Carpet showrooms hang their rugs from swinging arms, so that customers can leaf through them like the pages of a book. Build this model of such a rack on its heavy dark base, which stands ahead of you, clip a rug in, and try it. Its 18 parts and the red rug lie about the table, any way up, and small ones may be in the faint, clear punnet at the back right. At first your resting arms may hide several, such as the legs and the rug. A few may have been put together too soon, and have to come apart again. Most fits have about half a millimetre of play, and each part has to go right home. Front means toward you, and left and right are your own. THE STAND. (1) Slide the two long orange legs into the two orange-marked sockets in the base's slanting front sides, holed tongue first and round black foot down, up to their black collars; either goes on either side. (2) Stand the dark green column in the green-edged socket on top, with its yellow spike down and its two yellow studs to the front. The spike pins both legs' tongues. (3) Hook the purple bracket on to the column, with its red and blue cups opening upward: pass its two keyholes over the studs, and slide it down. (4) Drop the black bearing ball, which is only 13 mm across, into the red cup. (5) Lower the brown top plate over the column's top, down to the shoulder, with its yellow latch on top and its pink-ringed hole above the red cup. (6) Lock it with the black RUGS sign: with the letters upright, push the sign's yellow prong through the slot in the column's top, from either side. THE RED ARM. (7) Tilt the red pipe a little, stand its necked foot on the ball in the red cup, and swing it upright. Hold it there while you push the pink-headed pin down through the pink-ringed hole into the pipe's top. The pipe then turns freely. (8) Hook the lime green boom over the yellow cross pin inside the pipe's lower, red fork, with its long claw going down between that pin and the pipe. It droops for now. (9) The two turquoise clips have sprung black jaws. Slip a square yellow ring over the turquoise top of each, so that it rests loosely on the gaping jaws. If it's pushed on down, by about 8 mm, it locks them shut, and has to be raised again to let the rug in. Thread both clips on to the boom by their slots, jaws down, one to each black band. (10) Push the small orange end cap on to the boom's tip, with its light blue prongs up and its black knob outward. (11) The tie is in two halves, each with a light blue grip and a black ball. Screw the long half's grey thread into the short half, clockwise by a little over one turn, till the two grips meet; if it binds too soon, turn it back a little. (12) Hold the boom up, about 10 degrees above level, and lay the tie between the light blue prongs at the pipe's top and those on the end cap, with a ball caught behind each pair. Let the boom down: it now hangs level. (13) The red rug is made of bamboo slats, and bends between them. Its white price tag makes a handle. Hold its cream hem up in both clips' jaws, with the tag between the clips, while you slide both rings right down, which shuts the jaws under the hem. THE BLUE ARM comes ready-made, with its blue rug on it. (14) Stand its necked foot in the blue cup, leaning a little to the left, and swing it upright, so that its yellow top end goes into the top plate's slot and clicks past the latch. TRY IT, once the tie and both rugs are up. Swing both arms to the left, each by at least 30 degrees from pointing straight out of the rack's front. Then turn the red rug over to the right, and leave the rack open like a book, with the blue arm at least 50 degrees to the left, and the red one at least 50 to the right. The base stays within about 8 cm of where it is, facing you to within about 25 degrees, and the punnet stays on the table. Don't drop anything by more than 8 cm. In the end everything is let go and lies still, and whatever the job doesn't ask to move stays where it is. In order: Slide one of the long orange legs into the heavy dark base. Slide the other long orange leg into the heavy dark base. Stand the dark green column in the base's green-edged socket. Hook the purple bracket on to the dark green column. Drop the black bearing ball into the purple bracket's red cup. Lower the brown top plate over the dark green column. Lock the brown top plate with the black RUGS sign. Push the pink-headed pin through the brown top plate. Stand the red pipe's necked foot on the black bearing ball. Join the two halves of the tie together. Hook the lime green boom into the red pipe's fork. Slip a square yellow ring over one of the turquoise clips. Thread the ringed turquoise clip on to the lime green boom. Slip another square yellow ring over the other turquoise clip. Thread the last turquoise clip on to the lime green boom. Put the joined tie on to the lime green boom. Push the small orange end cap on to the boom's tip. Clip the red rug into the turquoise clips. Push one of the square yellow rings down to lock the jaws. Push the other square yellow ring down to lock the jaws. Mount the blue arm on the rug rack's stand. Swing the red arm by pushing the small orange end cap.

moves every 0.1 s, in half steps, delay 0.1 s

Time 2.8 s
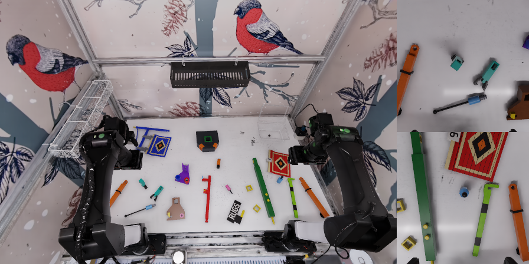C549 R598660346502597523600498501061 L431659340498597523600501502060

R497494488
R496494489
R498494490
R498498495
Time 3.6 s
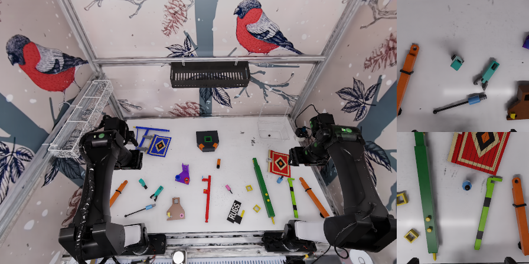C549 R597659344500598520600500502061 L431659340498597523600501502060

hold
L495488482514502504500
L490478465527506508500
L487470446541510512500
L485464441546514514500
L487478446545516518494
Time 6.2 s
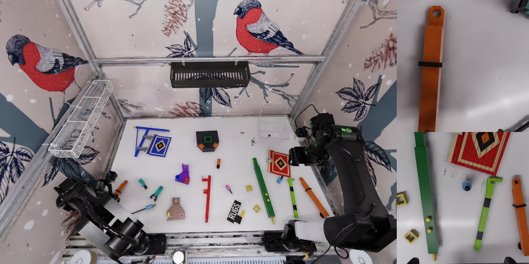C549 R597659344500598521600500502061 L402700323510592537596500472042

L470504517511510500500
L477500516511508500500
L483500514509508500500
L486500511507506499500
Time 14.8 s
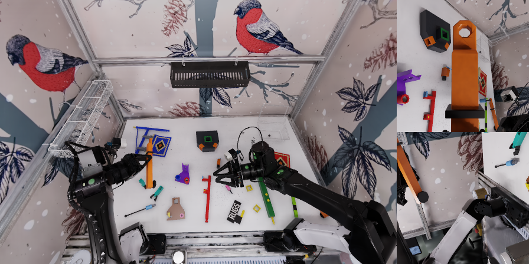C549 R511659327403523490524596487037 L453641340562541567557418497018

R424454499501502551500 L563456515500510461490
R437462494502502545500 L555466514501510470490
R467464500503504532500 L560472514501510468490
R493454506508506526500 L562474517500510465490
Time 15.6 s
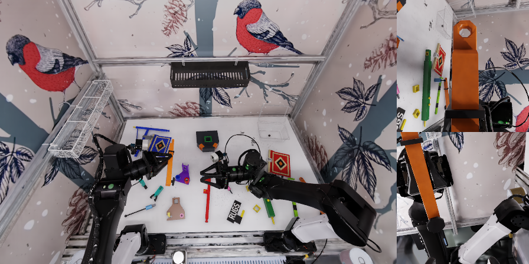C549 R499654326401500489502599484037 L472644341581526553527404506018

R502496501 L553496515503510475490
L548492520507508475490
R501504498 L551498519507510475490
R500504500 L534486517509504480490
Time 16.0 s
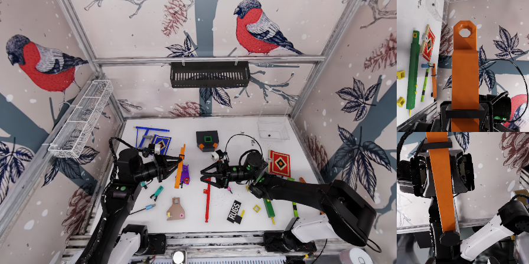C549 R500653327401498489499599486037 L482650341588520544516402512018

R500504500 L525474518514502484490
L522468514516502485490
R498504499 L526474511516504485490
L524484511512504488490
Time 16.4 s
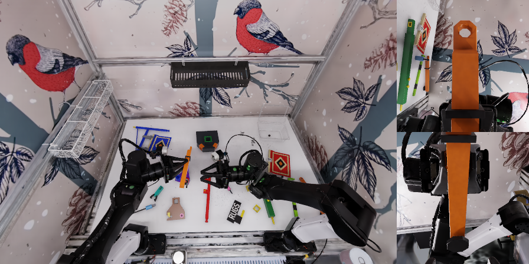C549 R500653327401497490499599486037 L487654342591516539510402517018

L519482511512504488490
L516474509516502490490
L514474508516502490490
L515476505515502491490
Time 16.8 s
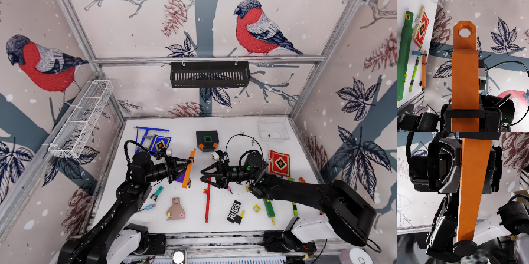C549 R500653327401497490499599486037 L490657343592514536507402520018

L515478507513502491490
L513478506513502491490
L507474508514500493490
L504470506516498494490
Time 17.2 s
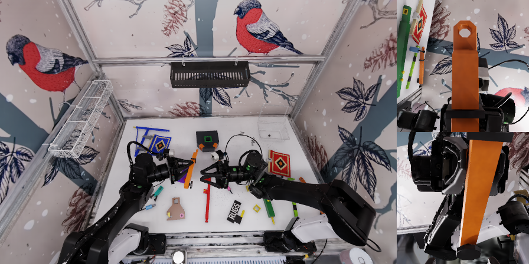C549 R499653327401498490499599486037 L491659343593512534504402522018

L502466505518498495490
L502468505517498497490
L502472505517498497490
L502474505514498498490
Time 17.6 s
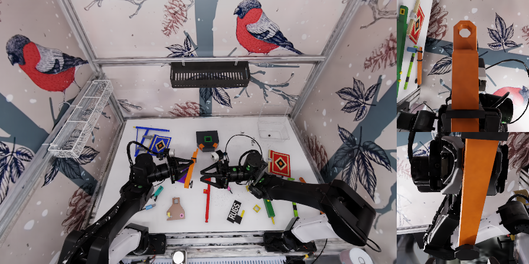C549 R499653327401498489499599486037 L492658343593510534503402520018

L500478504512498499490
L501484503507500499490
L499488502
L500488500
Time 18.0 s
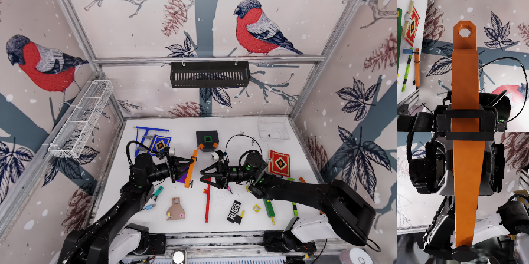C549 R499653327401498489499599486037 L492656343593508535503401516018

L499492502
L499492502
L499494502
hold
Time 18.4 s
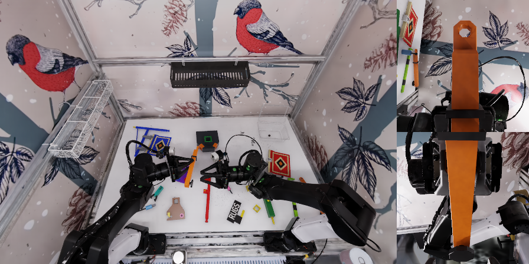C549 R499653327401498489499599486037 L492655343593507535502401515018

hold
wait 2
R482498496
R463496494500502500500
R452492494
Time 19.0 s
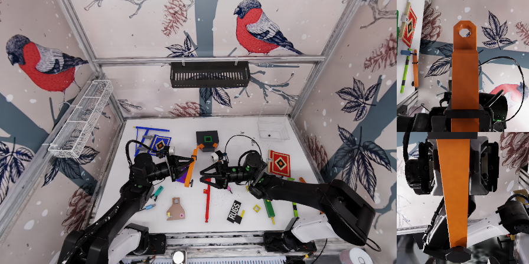C549 R498654326401499489500599485037 L492655344593507535502401514018

R453482503505506502500
R467474509506506505500
R473476512506506505500
R475480511505504504500
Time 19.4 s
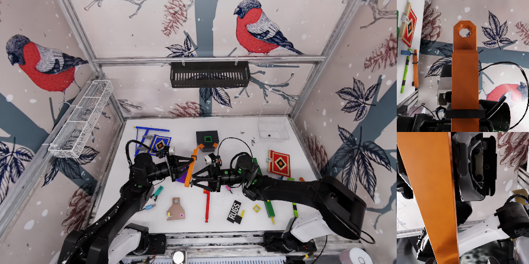C549 R492655324401500489502599484037 L492655344593507535502401514018

R475480506505504504500
R477480503505502504500
R473480501505502504500 L506500496
R470478499505500504500 L507500494
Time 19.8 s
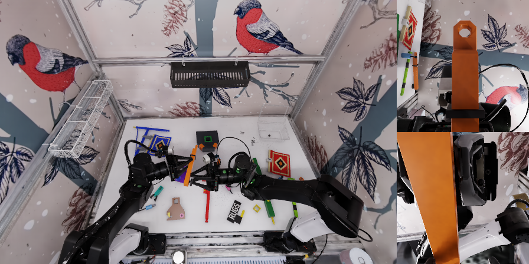C549 R490655325400500491501599485037 L491655344593507537502401514018

R470478498505500504500 L508500493
R476478500505500504500 L510502493
R484480502505500504500 L510502493
R486480502505500504464 L510502493
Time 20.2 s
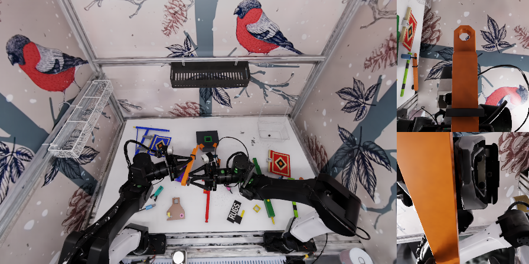C549 R489655325400500492501599485037 L491655345593507537502401514018

R488480501505500504464 L510502493
R490488502501500503486 L510500493
R492492503 L510500493
R492492503 L510500493
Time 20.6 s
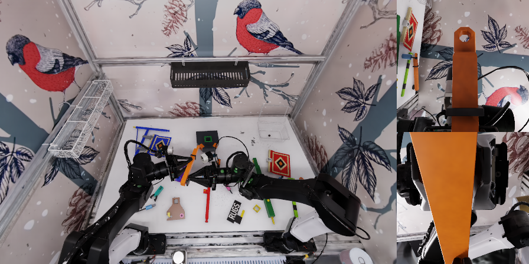C549 R488654325400499491500599486000 L491655345593507537502401514018

R492492503 L510500493
R492492503 L510500493
R492492503 L510500493
R492492503 L510500493
R492492503 L510500493
R492492503501500503532 L510500493
R492492503501500503532 L510500493
R492492503500500500521 L508500493
R494488504 L503502497
R515486505
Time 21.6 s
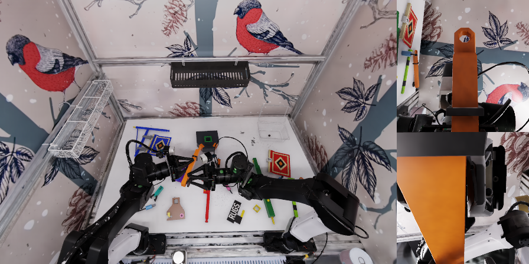C549 R487654325400499491501599486032 L492655344593507535503401514018

R535488505
R534492502
R544492500
R543498493
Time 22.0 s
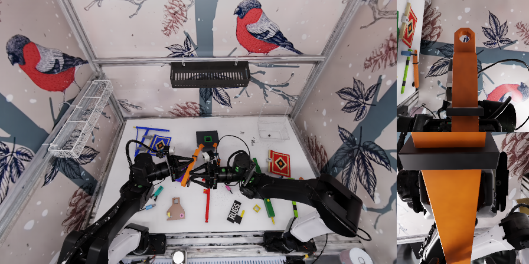C549 R490653327400499493500599486032 L492655344593507535503401514018

R546500495
R535500491
R531498490
R529500489
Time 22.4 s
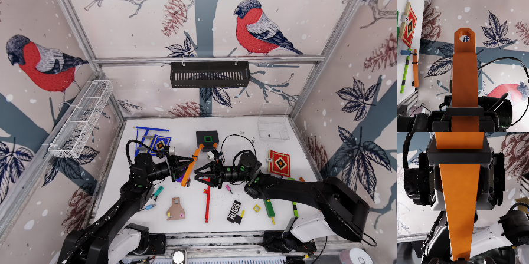C549 R494653328400499493499599486032 L492655344593507535502401514018

R531500490
R533498491
R531500490
R530502492
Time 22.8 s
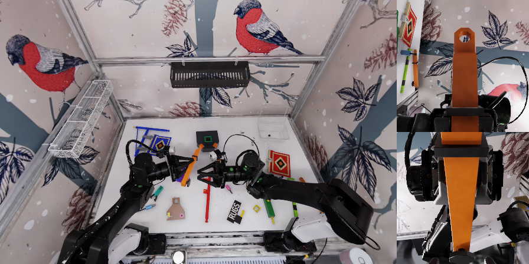C549 R497653328400498493499599487032 L492655344593507535502401514018

R524502491
R518502490
R514502489
R514502489
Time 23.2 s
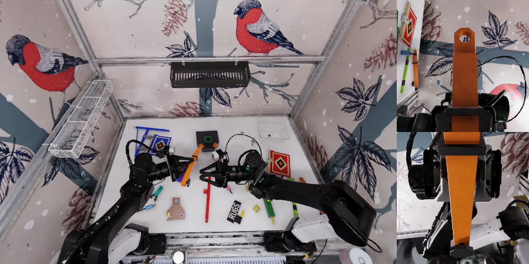C549 R499653328400498493499599487032 L492655344593507535502401514018

R513502491
R513500491
R510500492
R507500494
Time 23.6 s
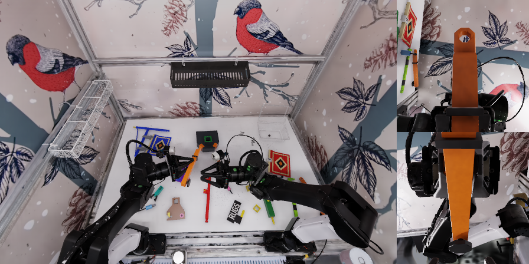C549 R500653327400498492499599487032 L492655344593507535502401514018

R503502497
hold
hold
hold
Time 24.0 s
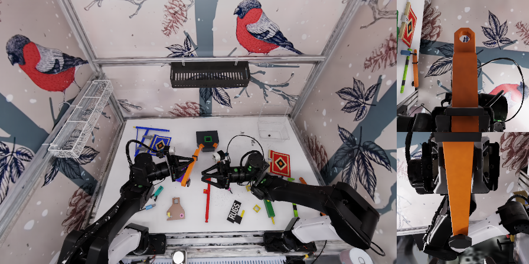C549 R501653326400498491500599486032 L492655344593507535502401514018

R478498499
R456498496501504503500
R459498499
R450492504503506503500
R453480512506508507500
R458474512507506510500
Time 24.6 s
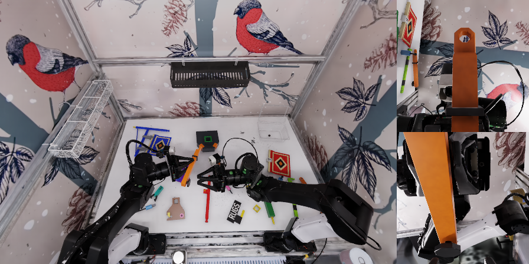C549 R496656324400500490502599484032 L492655344593507535502401514018

R460478511506506507500
R464480512506506507500
R463478510506504507500
R470482508504504506500
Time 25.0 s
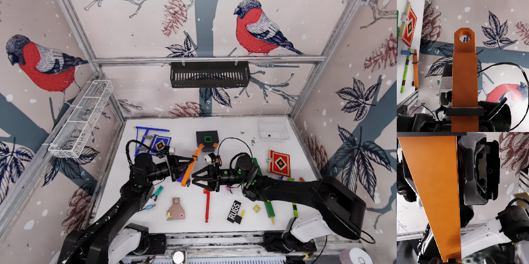C549 R491655324400499491501599485032 L492655344593507535502401514018

R473484507504504506500
R471482507504504506500
R471482507506504507500
R476480509506504507500
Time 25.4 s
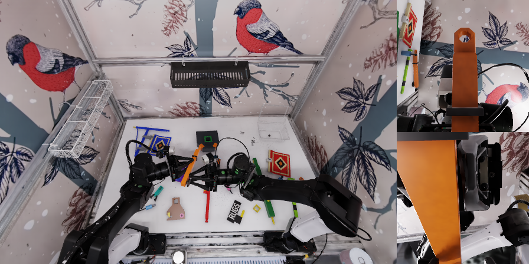C549 R489655325400499492501599484032 L492655344593507535502401514018

R481482509506504507500
R483482508504504506468 L503498497
R483482508504504506468 L503498497
R483488508503504503488 L503498497
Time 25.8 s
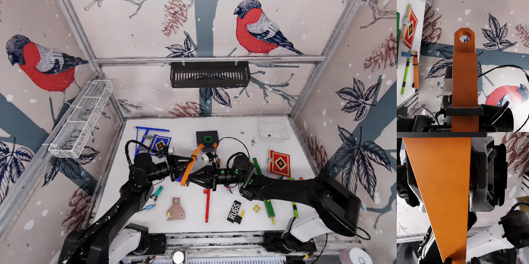C549 R489654325400498492500599485006 L491655344593507536502401515018

R486488507503504503500 L503498497
R486486507503504503500 L503498497
R486486507503504503500 L503498497
R486486507503504503500 L503498497
R486488507503504503500 L503498497
R486486507503504503500 L503498497
R486488507503504503500 L503498497
R486486507503504503532 L503498497
R486486507503504503532 L503498497
R486490507503504503521 L503496497
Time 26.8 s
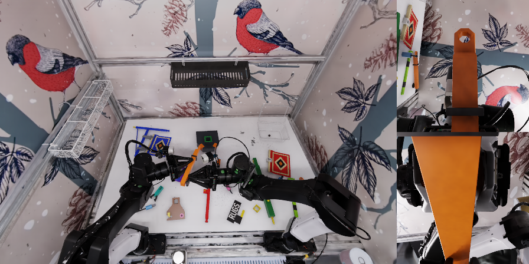C549 R488653325400498492499599486021 L492655344593508536502401515018

R489498506
R513500506
R533496504
R549494502
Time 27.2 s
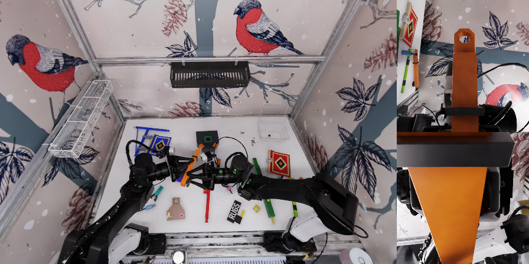C549 R487654326400498494499599486032 L492655344593507535502401515018

R555496499
R550496492
R534496487502492501500
R529498484502492501500
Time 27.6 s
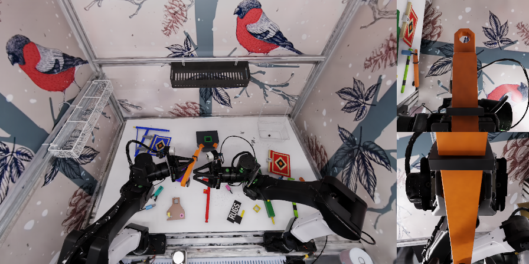C549 R493653328400497497498599486032 L492655344593507535502401515018

R528500486502494501500
R532504488
R531506490
R531504490
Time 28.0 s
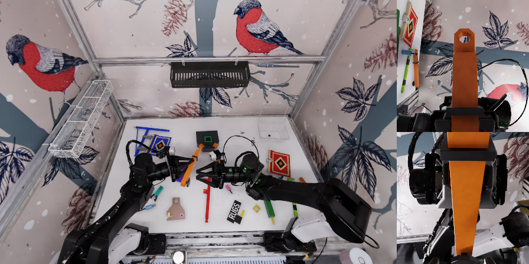C549 R496653328400497496497599487032 L492655343593508535502401515018

R529504489500494500500
R524504487500494500500
R519502487500494500500
R515502487
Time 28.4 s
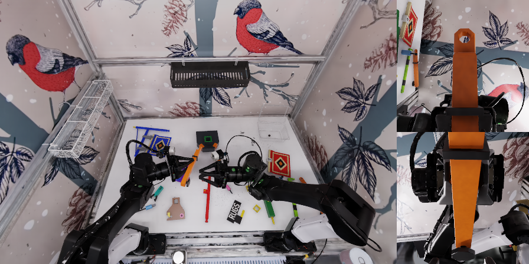C549 R498653328400497496497599487032 L492655344593507535502401515018

R514502489
R513504491
R513504491
R510502492
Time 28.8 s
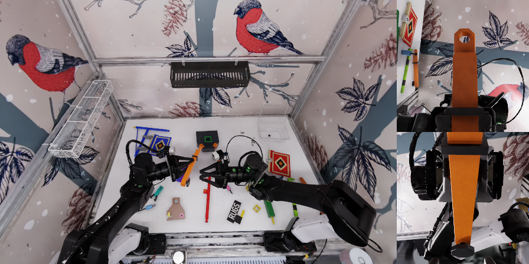C549 R499653328400497495498599487032 L492655344593507535502401515018

R505500494
R502500496
hold
hold
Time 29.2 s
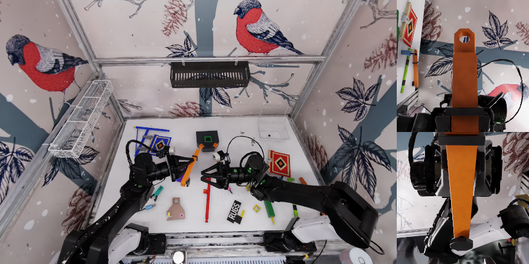C549 R500653326400497493498599487032 L492655344593507535502401515018

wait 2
R479498497
R459496495
R460496497
R451494502
R454488510501506503500
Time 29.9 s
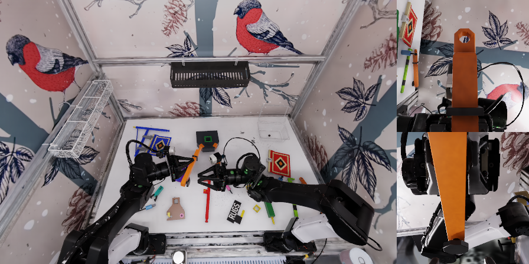C549 R497654325400498491499599486032 L492655344593507535502401515018

R458488510501506503500
R461488509501506503500
R463488510501506503500
R463488510
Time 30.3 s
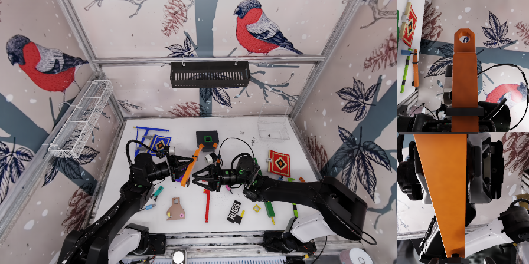C549 R492654325400498492499599485032 L492655344593507535502401515018

R470488508
R473490507
R473490507
R471492507
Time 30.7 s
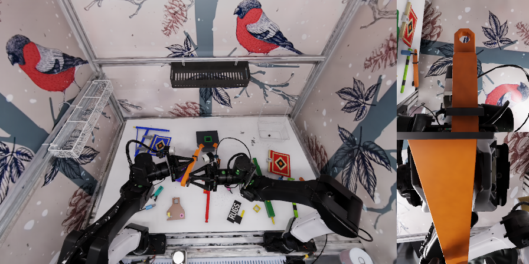C549 R489653325400498493499599485032 L492655344593507535502401515018

R478492510
R486492511
R491492511502504501469
R493492510502504501469
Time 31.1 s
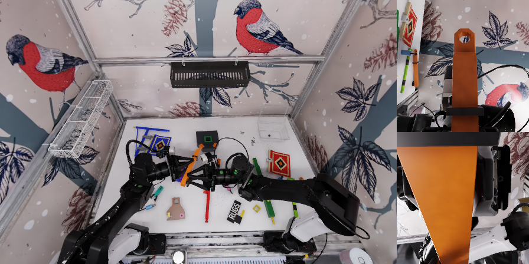C549 R487653325400497493498599486025 L492655344593508535503401515018

R492498507500504500484
R492498507500504500484
R492498507500502500484
R491498509
R492498507
R490498507
R492498507
R494496508
R495498506
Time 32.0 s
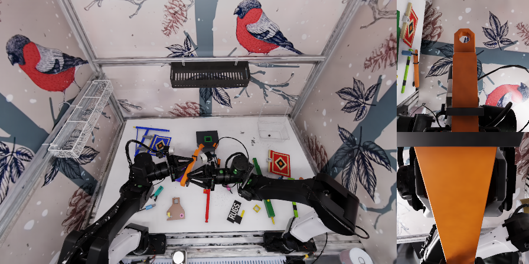C549 R487653325400497493498599486018 L492655344593508535503401515018

R495498506
R495498506 L503500499500498500514
R495498506 L503500499500498500514
R497498507 L503500499500500500513
L499504502
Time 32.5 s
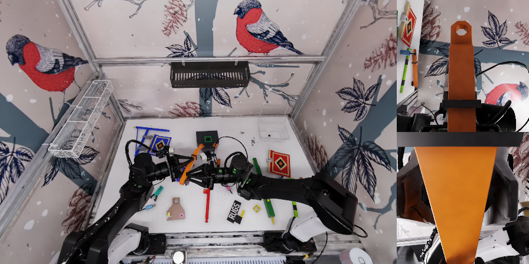C549 R486653327400497495498599486018 L492654343594507535502401514031

R524492485516498503490 L477506496
R548488476531496505490 L458506490497498501500
R568484467545494507490 L439494479505500504500
R576480464552494510490 L432488467511506509500
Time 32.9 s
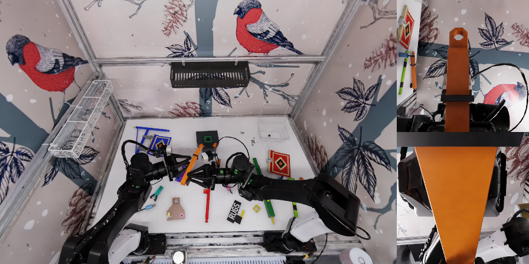C549 R489652326400497495497600491018 L488652343593505537501401512031

R567482464555492509490 L454480466519512515500
R560486464556490508490 L479466469529518519500
R551488466556490508490 L506458472534522522500
R545490468556490508490 L519460473538522522500
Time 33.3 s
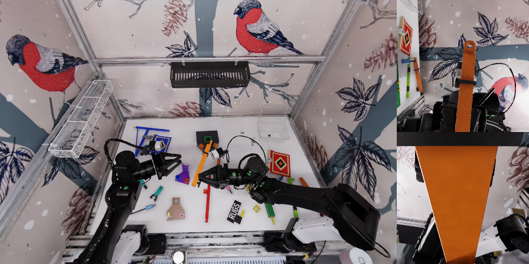C549 R498648323400493494492598516018 L481644341593506537507400497031

R534494474556492508490 L530468476538518522500
R528494477557492506490 L538474480538518522500
R519492482556492508490 L542478484541514521500
R513490486556492508490 L540482489541510521500
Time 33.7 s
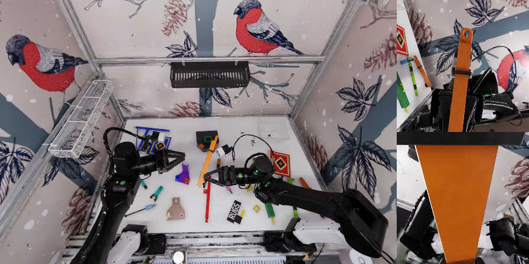C549 R502645322401492490488591539018 L486634337596506527514405472031

R508492486543492506490 L528498497528504515500
R501486492542494508490 L522502499528504515500
R495484496542494508490 L519504502527504514500
R495484498539494506490 L520500500527504514500
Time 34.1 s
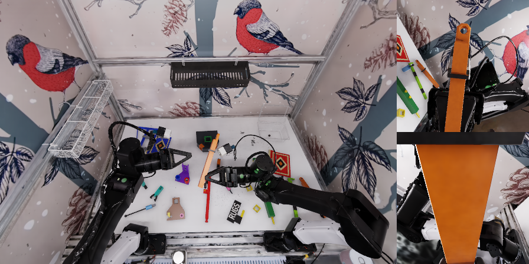C549 R503644321401492486485581556018 L491630335597508524518413453031

R491482500544494509490 L517494497533506515500
R487480501549494509490 L515494491538508517500
R489488500539494506490 L508498493538508517500
R498494495524496504490 L501502492535508516500
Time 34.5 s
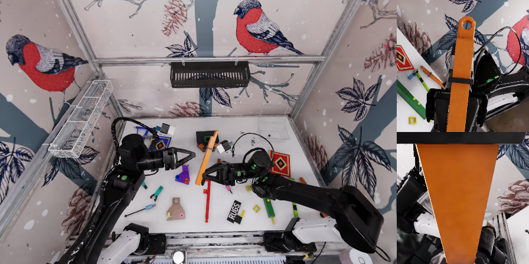C549 R500641322402491483482569570018 L494625333597509522521425437031

R504502491513496501490 L497508492531508514500
R504504491508496501490 L498514495519506511500
R504504491506496501490 L499516497509504509500
R504504491504496500490 L501518498502504505500
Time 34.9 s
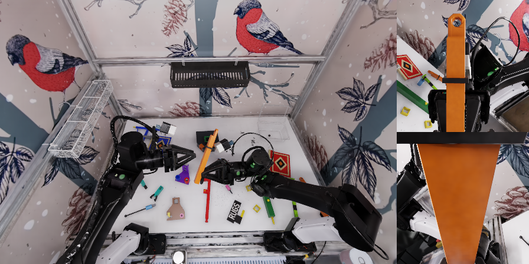C549 R500640322402491483481563575018 L494624332597510521522437426031

R503504493 L500516500
R502504495 L500514500
R504504495 L500514500
R503504497 L500512500
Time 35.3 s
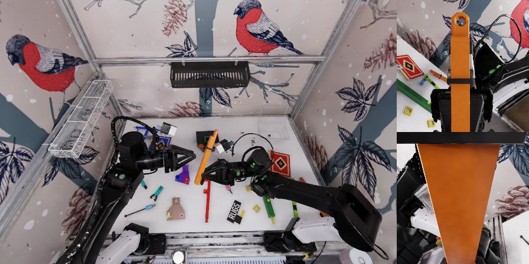C549 R500640322402491481479562576018 L494624332597511520523439424031

R503504499 L500510500
L501506498
L498502499
hold
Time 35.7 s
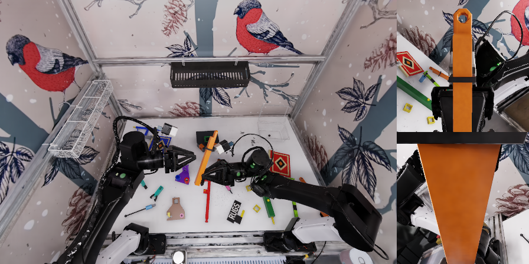C549 R500641321402491480479562575018 L494625332597512519522438425031

hold
R502496501
hold
L513500506498506510500
L528500510495514520500
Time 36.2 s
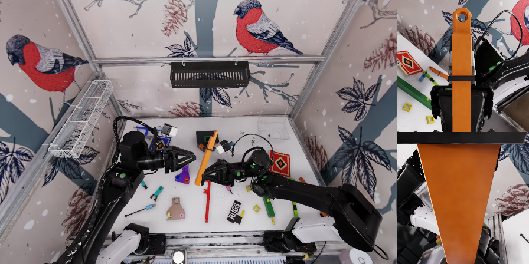C549 R500641322402491481480562575018 L494626332597512519522438425031

L541500512496516523500
L542514508494514519500
L528532502491508516500
L521520496498502510500
